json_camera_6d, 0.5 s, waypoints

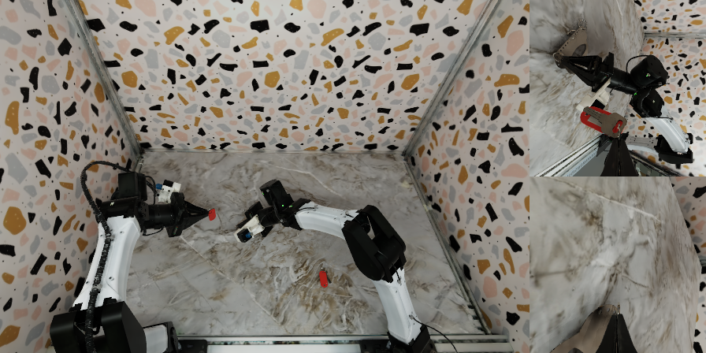R -76 161 939, -78 32 53, -46 -88 -13, 2. L -162 96 748, 79 1 62, 42 -75 -51, 2. Camera 875, 2 -64 -77
{"right": {"position": [-0.076, 0.161, 0.939], "rotation": [-0.427, 0.348, -0.835, -0.456, -0.880, -0.134], "gripper": 0.002}, "left": {"position": [-0.162, 0.096, 0.748], "rotation": [-0.457, -0.661, 0.596, 0.417, -0.751, -0.513], "gripper": 0.002}}

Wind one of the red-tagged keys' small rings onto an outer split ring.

{"right": {"position": [-0.067, 0.129, 0.910], "rotation": [-0.395, 0.381, -0.836, -0.450, -0.874, -0.186], "gripper": 0.000}, "left": {"position": [-0.163, 0.097, 0.748], "rotation": [-0.462, -0.659, 0.594, 0.414, -0.752, -0.513], "gripper": 0.000}}
